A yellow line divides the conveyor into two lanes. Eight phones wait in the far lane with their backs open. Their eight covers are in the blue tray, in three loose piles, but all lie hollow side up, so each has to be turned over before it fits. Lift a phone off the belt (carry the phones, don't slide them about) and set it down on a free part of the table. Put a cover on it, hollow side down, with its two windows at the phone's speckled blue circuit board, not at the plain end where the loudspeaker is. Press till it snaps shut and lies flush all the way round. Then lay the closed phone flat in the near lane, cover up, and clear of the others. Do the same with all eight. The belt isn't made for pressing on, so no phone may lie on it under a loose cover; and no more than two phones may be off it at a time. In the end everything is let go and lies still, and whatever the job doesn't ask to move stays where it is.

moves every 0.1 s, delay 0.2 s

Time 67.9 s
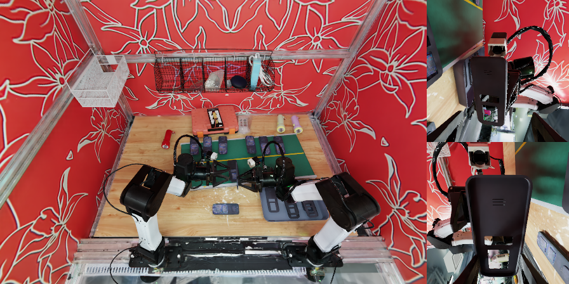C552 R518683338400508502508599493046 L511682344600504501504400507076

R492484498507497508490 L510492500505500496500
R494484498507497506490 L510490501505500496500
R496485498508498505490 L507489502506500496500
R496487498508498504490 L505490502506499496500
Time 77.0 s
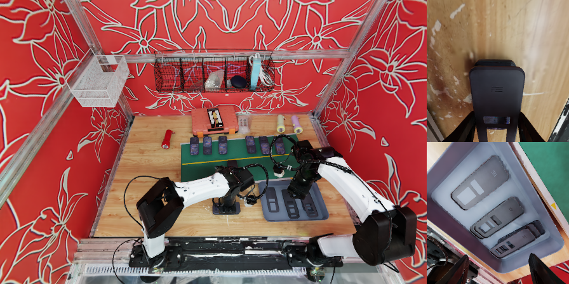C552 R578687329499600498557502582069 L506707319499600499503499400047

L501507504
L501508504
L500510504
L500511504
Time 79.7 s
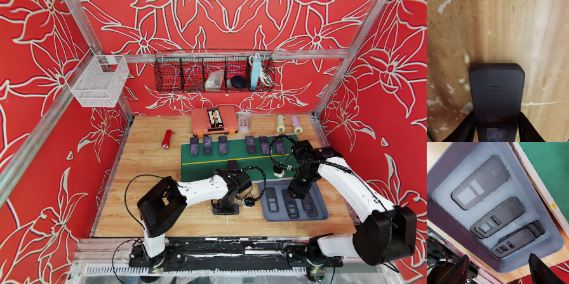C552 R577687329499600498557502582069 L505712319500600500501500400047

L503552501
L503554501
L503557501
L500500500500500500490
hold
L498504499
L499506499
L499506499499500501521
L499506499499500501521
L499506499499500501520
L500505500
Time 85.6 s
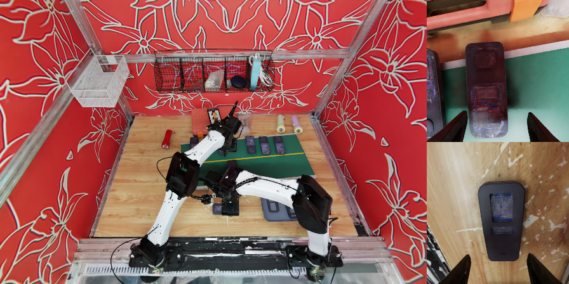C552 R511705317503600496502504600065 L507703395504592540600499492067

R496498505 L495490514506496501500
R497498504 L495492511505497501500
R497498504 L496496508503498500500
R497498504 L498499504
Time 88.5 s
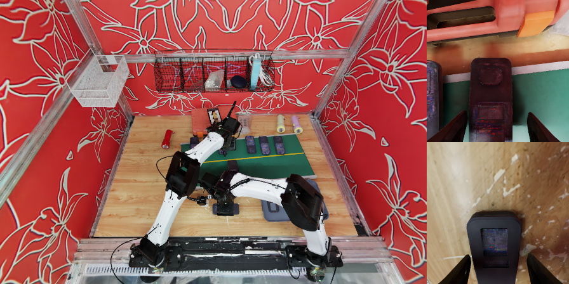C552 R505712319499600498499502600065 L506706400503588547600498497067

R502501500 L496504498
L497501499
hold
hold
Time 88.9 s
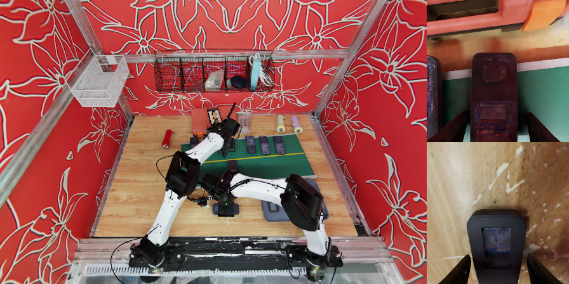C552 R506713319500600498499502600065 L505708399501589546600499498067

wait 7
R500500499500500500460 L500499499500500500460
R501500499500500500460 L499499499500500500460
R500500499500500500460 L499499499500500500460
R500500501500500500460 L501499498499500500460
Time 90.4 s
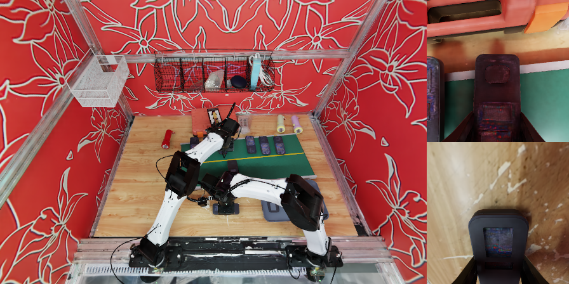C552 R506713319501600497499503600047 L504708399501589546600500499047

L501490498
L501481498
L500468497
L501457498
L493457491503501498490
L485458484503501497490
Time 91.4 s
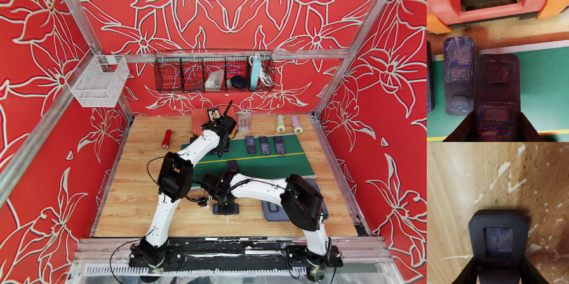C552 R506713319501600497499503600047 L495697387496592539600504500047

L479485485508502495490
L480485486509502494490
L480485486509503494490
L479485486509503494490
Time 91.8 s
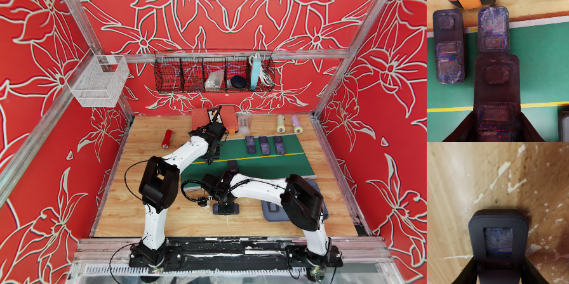C552 R506713319501600497499503600047 L485696378495592539600505501047

L479485487509503494490
L479487486509503495490
L479488485509503495490
L479489484508503495490
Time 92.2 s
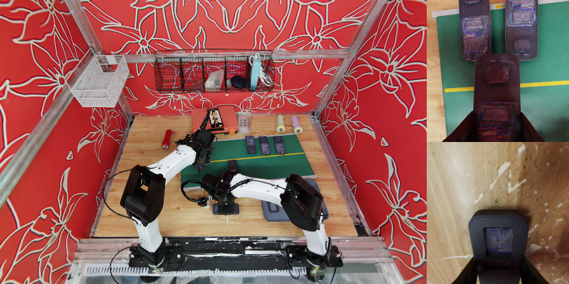C552 R506713319501600497499503600047 L473696367496592539600503502047

R500492500500502500490 L479489485508503495490
R500483501500503500490 L478490485508503496490
R500469501500506500490 L478491484508503496490
R499455501500509501490 L478492483507504496490
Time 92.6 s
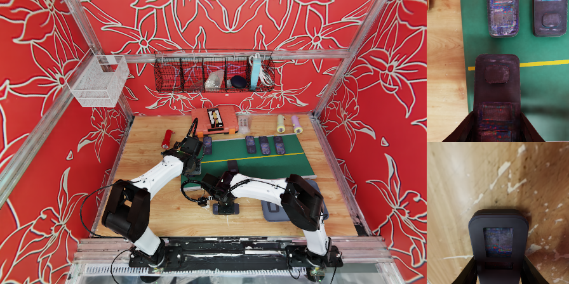C552 R507713319501600497499503600047 L463696358497591540600502503047

R501447507501511502490 L478492483507504496490
R506445512501513502490 L478493483507504497490
R512452515501518502490 L477495482507504497490
R515459519501523502490 L477497482506504497490
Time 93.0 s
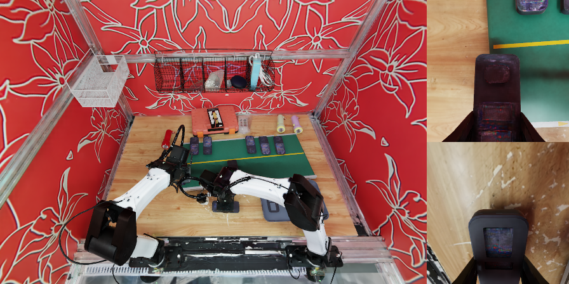C552 R506704319503600496505503600047 L453697348497591541600501504047

R517468521501527502490 L477500482506504497490
R516473523502529502490 L478502482506505498490
R516476526502530503490 L481507483505506498490
R517478530503530503490 L484509486505506498490
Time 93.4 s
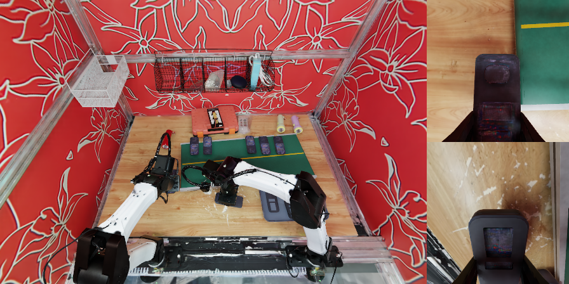C552 R511698325504600495527503596047 L442698339497590543600501506047

R518480533503531504490 L490511493505506498490
R518482534503531503490 L494511498505507499490
R518483534503531503490 L499509505507506499490
R517484534502530503490 L500507509508506499490
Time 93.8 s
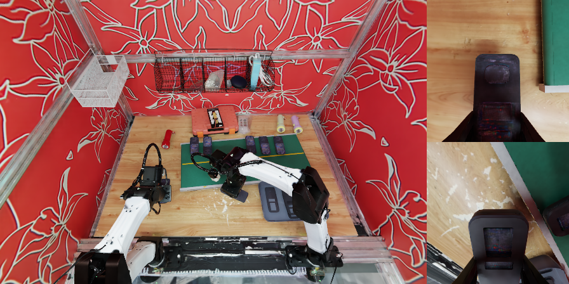C552 R517697334503600495553502585047 L436704331497592540600501506047

R518488534502530502490 L501504511509505498490
R519492533501530501490 L501502513509504498490
R519494533500531501490 L501500513509504498490
R518493533500531501490 L502500513509504499490
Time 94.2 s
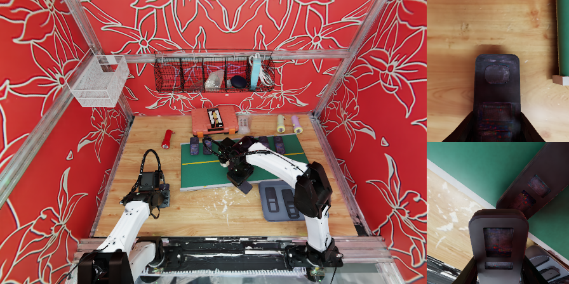C552 R523695344501600496575501566047 L434709329498592539600500504047

R517493530501531501490 L502500513509504499490
R515493527501531501490 L502500512508503499490
R513494522501529501490 L501500513508503498490
R511495521501528501490 L501500513508503498490
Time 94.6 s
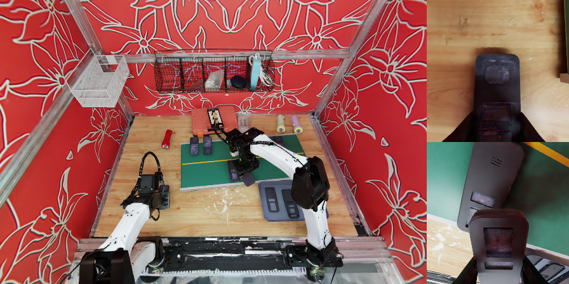C552 R529695353501600496591501542047 L434711328498592540600501503047

R511499521501522501490 L502499512508503499490
R511501521501516501490 L503497512507504499490
R510503518501511501490 L504495513507504499490
R508504516501508502490 L504494514507503499490
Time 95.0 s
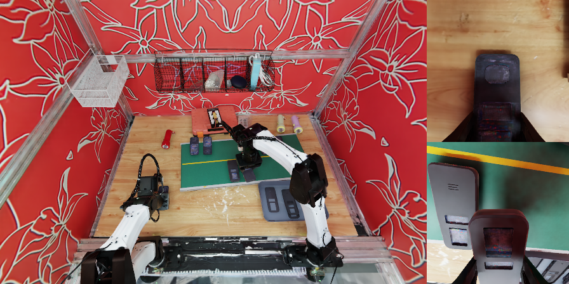C552 R532697359502600495597500522047 L433713328498591541600500504047

R504503513502506502490 L503494513507503499490
R501504512503505502490 L504494513507503498490
R500504511503505502490 L503495511506503499490
R501506509502505502490 L502496508504502499490
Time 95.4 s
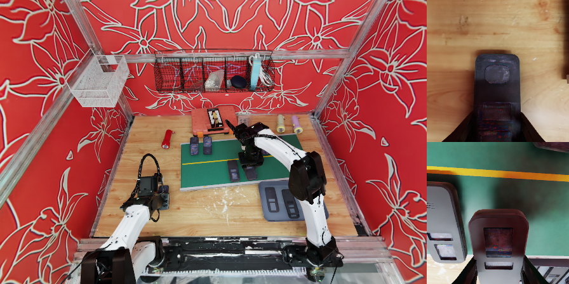C552 R534699361502600494598499518047 L433712329499590543600500502047

R503507508501505502490 L501498505
R504507508501505501490 L500499502
R503507508501505502490
R502507508501505502490
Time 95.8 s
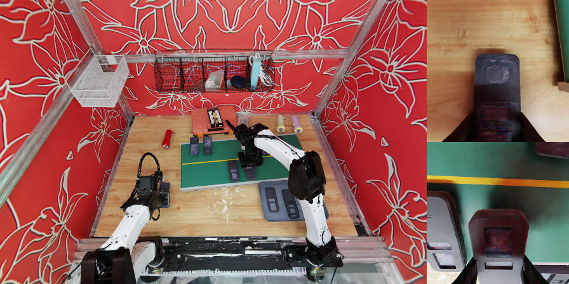C552 R535702363501600495599499516047 L434711331501588547600499500047

R502505506501504502490
R501502506501504502490
R501499505501503501490
R500498505501503502490
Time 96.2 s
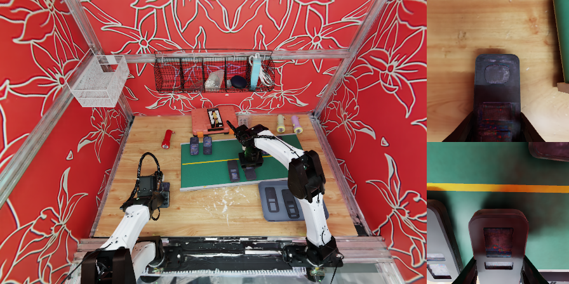C552 R535704363501600495599499514047 L434711331501588547600499500047

R500498505501503502490
R500497505501503502490
R500497504501503501490
R500497503
R499497503
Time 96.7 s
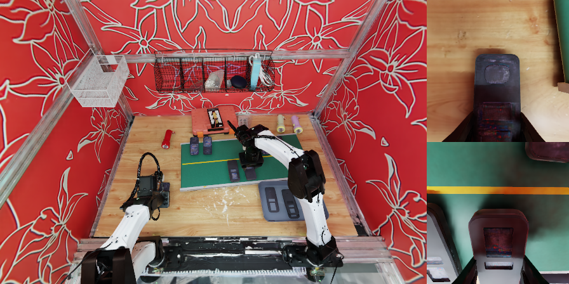C552 R536704364501600495599499513047 L434711331501588547600499500047

R499497503
R499498502
hold
hold
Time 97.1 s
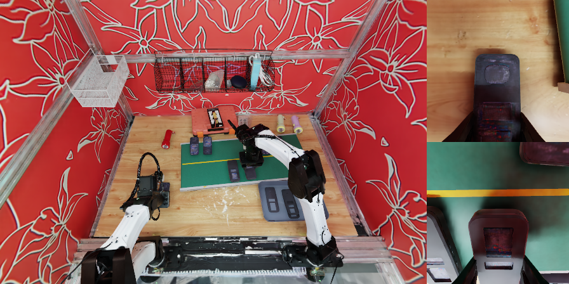C552 R535704365501600496599500511047 L434711331501588547600499500047

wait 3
R500502500 L500501500
R500503501501499500490 L500503500
R500505501 L500504500
R500507501 L500505501
R500508499 L500506501
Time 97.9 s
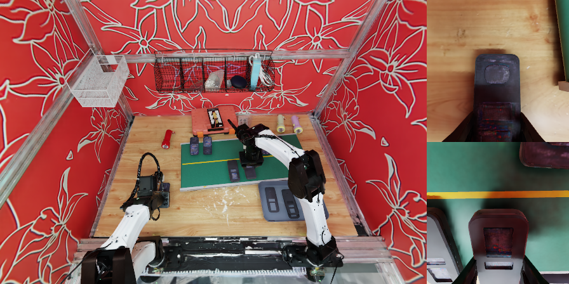C552 R535704365500600497599500511047 L434712331501589546600499500047

R501509498500499500490 L500507501
R502509497 L500506502
R502507497 L500506503
R501503498500499500515 L500503503
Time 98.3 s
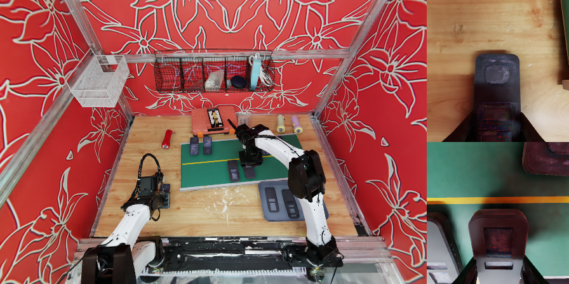C552 R535705365500600498599501511047 L434714330501589545600499500047

R501502499500499500515 L500502503
R502502498500499499514 L500502503
R502502498 L500502503
R502502498 L500502503
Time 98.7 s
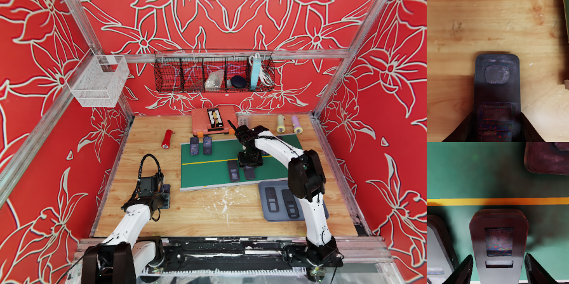C552 R535706366499600498599501511061 L434714330501589545600499500047

R501500498 L500502503
L500502503502500500522
L500502503502500500522
L500502503502500500520
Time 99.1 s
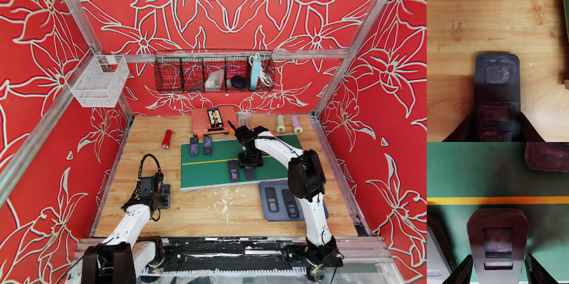C552 R535707365500600497599500512061 L434714330501589545600499500047

L500502501
hold
hold
R500491500 L500501498
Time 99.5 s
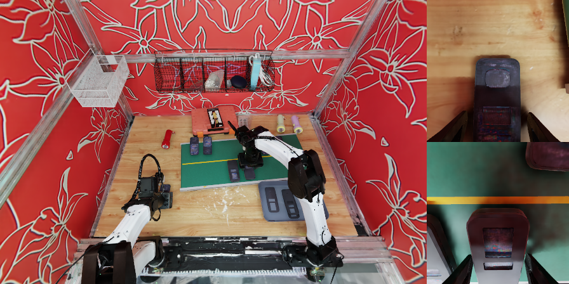C552 R535707365500600497599500512061 L434714332501588547600499500067

R500483500 L500501498
R503472495 L500496497499500499500
R505462491 L500491496498501497500
R511465480501501501500 L501482495498501495500
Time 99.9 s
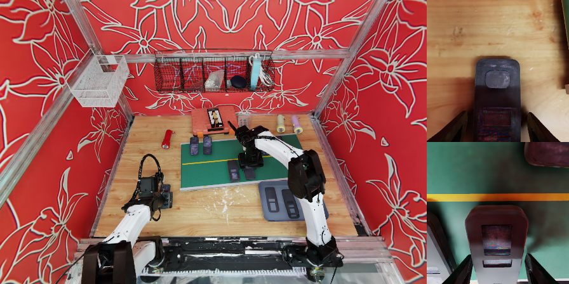C552 R535705365500600496599500512061 L434714332501588547600499501067

R516468471 L502474496498502493500
R520479464501502501500 L504471499499504493500
R520489464501503501500 L505473498499504493500
R518495468502503501500 L506484495498504495500
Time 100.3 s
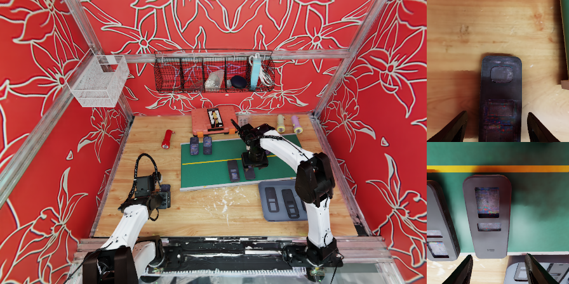C552 R540697356501600496599500512061 L433709331504588546600494502067

R517497470503503502500 L506490495498504497500
R516496471504503502500 L505493497499503498500
R516495471505504502500 L504492500
R516496472505504502500 L503491502
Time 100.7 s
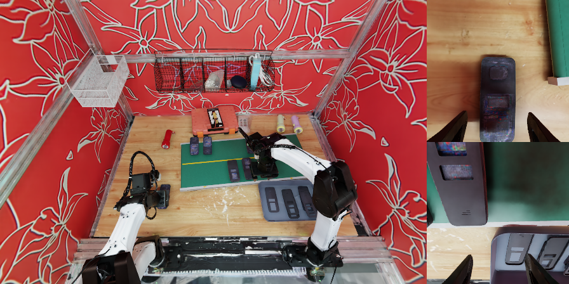C552 R547697345502600494599499511061 L433707330508589544600491501067

R516497473504504502500 L502491503
R514500477503504501500 L502491503
R512501479503503501500 L501494502
R509504484503503501500 L501498501
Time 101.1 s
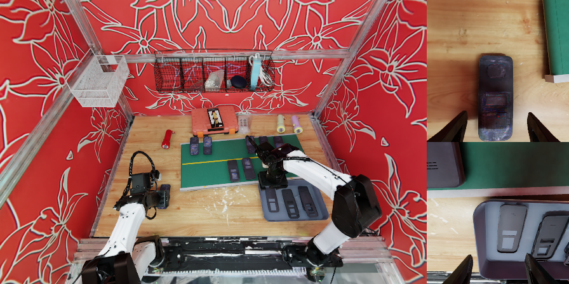C552 R554696332500600496600500509061 L434706330509589544599490500067

R508505486503502501500
R506505491503502501500
R504506494503502501500
R502506497503502501500
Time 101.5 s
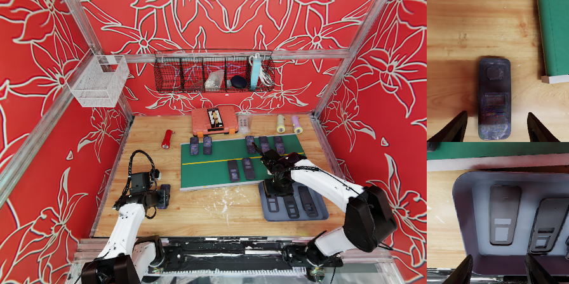C552 R558698326500600496600500508061 L434705330510589545599490499067

R501507499503502501500
R501506500503502501500
R500505501502502501500
R500504501503502501500
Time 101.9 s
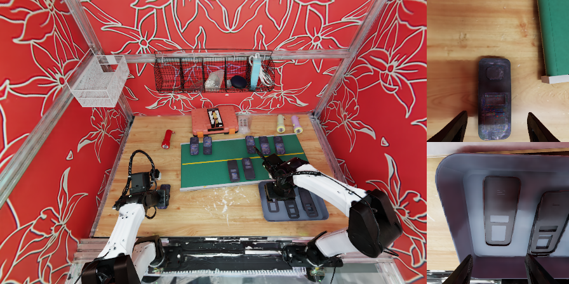C552 R559702323500600496600500508061 L434705330510589545599490499067

R500504501503502501500
R501505499502502500500
R501505500502502500500
R500503502502502501500
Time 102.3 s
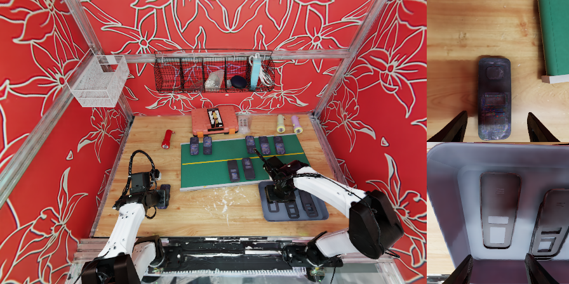C552 R560704322500600496600500508061 L434705330510589544599490499067

R500501503502502501500
R499498503503502501500
R499498503502502500500
R499498502
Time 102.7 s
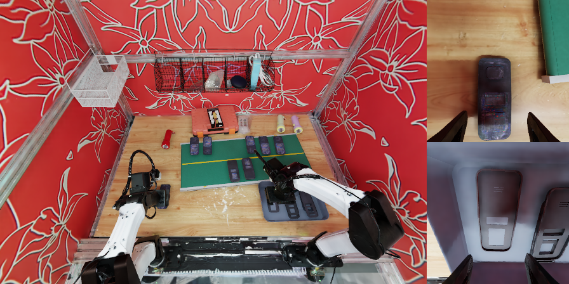C552 R560705322500600497600501508061 L434705330510589544599489499067

R500498502
R500498502
R500499502
R499499502
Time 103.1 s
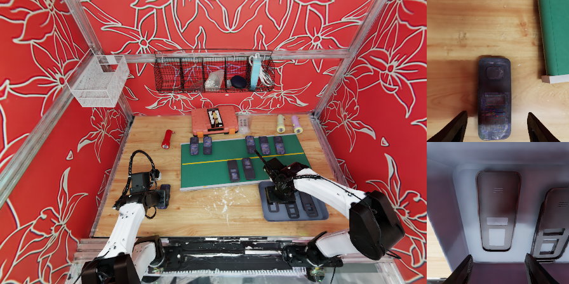C552 R560705322500600497600501506061 L434705330510589544599490499067

R499499502
R499499502
R500499502
R499499501
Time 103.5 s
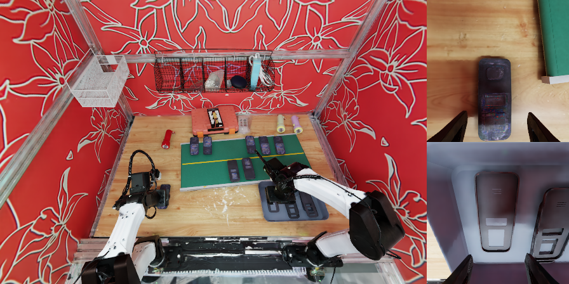C552 R560705323500600498600500505061 L434705330510589545599490499067

hold
R499499501
R500499501
R500499501
hold
R499504501
R499510501501500501500
R499514500
R500517498
R501518495499501500500
R501518496
R502519495
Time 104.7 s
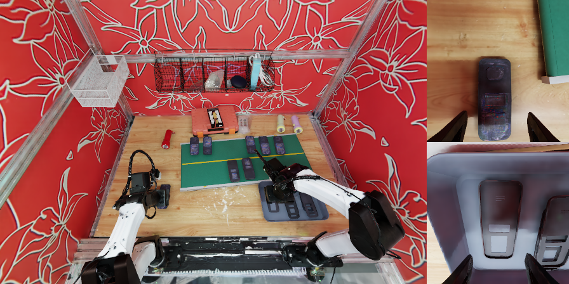C552 R559706324498600501600502505061 L434705330510589545599490499067

R502518495497501499500
R502519494497501498500
R502519493497501498500
R503517493497501498500
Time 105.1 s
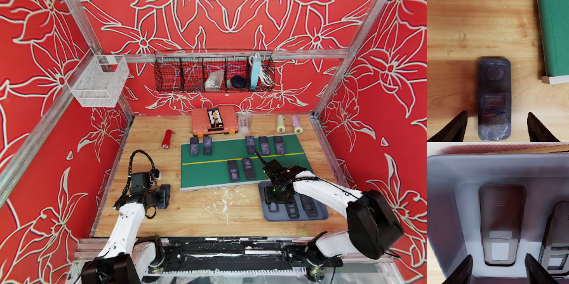C552 R559709325497600503600503504061 L434705330510589545599490499067

R503514493497501498500
R503511493496500498500
R503511492496500498500
R504511491496500498500
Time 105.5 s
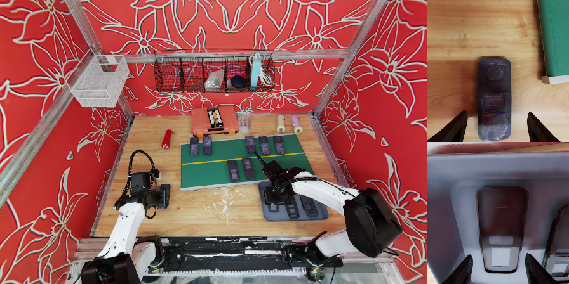C552 R558711325497600503600503503061 L434705330510589545599490499067

R504510492496500498500
R503508492496500498500
R502505495
R501502497
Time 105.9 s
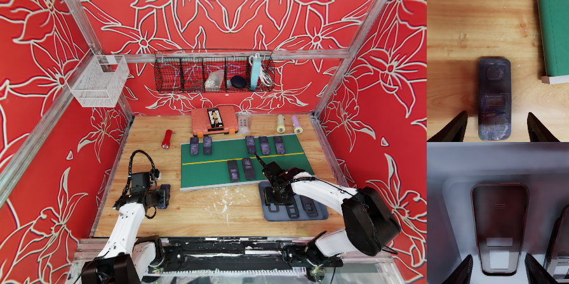C552 R559713324498600501600502503061 L434705330510589545599490499067

R500501498
hold
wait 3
R500500499500500500460
R500500499500500500460
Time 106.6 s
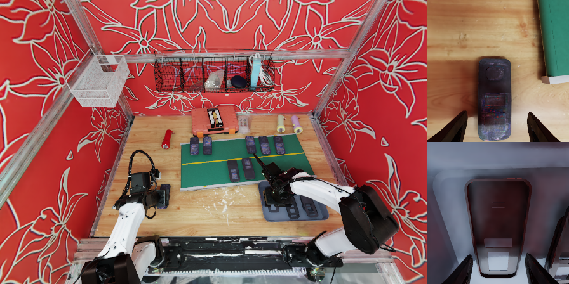C552 R559713323499600500600501503061 L434705330510589545599490499067

R500500499500500500460
R500500499500500500460
R500500500500500500460
hold
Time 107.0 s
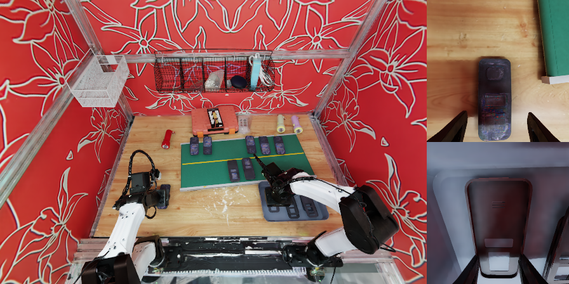C552 R559713323499600500600501503046 L434705330510589545599490499067

hold
R500491499 L509497501499501495509
R500482499 L517494502497503491509
R500476500500500505490 L530490504495504484505
R499471502501500510490 L541489503493506478500
R496468505502500519490 L548489501492506473500
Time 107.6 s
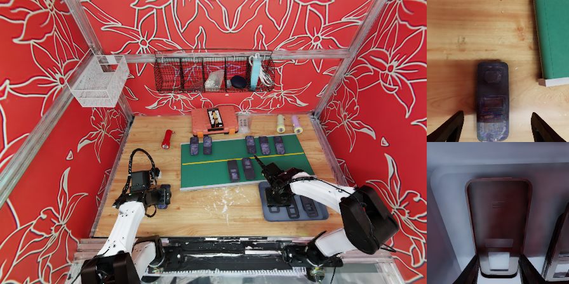C552 R560713322500600498600500503046 L436704332512589544599487498075

R495467505502500525490 L551488499491506471500
R489465506502498529490 L552487498490506470500
R483464505502496531490 L553485498490507470500
R475466506501495532490 L552484499490507470500
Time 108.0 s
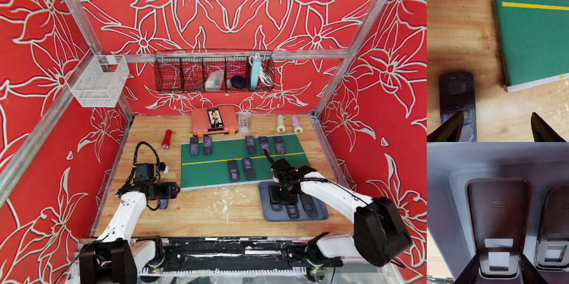C552 R561704323482598499598518499046 L449700335536585538593464492075

R470466509502495533490 L552483499490507470500
R466468512504496534490 L552482500490507470500
R465470514504497535490 L552480501491506470500
R461470517505497535490 L551478503492506469500
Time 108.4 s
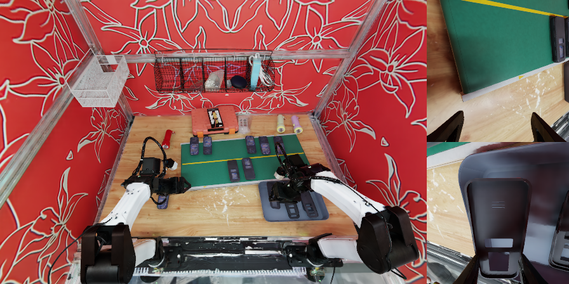C552 R556699323457590496590543498046 L463697337559576528580441491075

R458472519505498536490 L550477504492506469500
R456473519505498536490 L549476505492507469500
R456474519504499536490 L549474506493507469500
R455472520504499536490 L549473506493507469500
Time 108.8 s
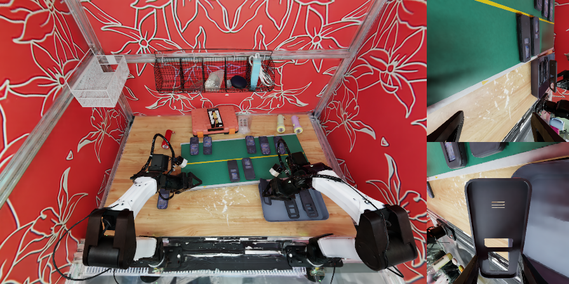C552 R547694325436576496577564499046 L475693338576562520565424492075

R455471521504499536490 L548472506493507469500
R455469520505499536490 L546473504493508469500
R457468520505499536490 L544476502492508470500
R462467520506499533490 L538479499492508470500
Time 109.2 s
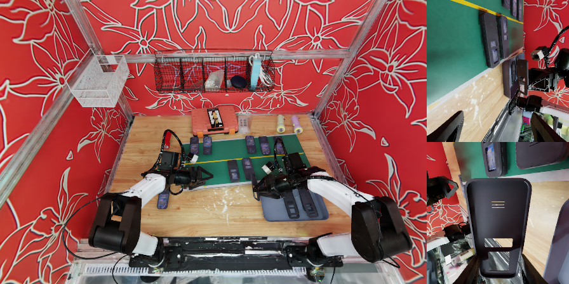C552 R535691329415552497552585496046 L491687342592538512539408495075

R466465520507499531490 L532479499493509471500
R471464518508498527490 L526478498496507477500
R475465516509498524490 L524476497499506483500
R480466514509498521490 L521477494502506488500
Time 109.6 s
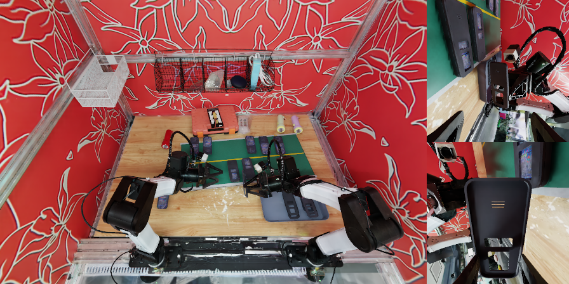C552 R525689333405530499530595492046 L502686345599516506516401504076

R484469511509498519490 L518483493502505491500
R487471508509498516490 L514490495501503494500
R488474506509497514490 L513494497500502495500
R489475505510497513490 L511495498500502496500
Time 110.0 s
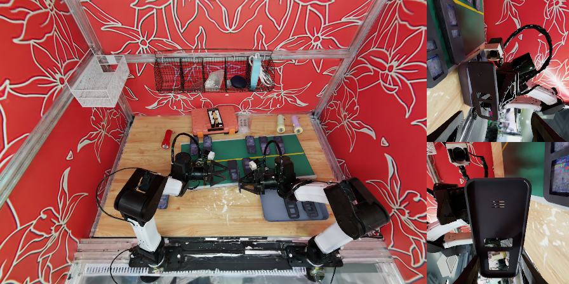C552 R519686336401517500516598491046 L508681344600506502506400502076

R490478504509497512490 L510497499500501496500
R491479504509498512490 L509498499500501497500
R492479503509498512490 L509499499500500497500
R495481502509498510490 L509498499500500497500
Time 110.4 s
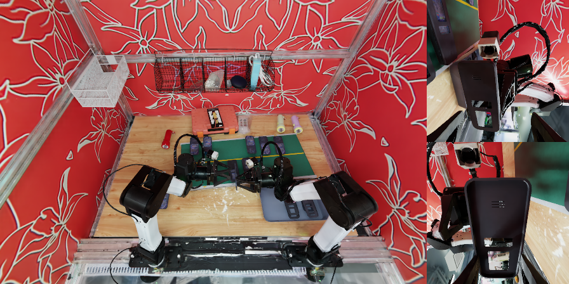C552 R516684338400508500508599492046 L512680344600503500503400503076

R497482501509499507490 L509499499500500497500
R499483500509499506490 L507500499
R499485499508499504490 L504500499
R500487500508499504490
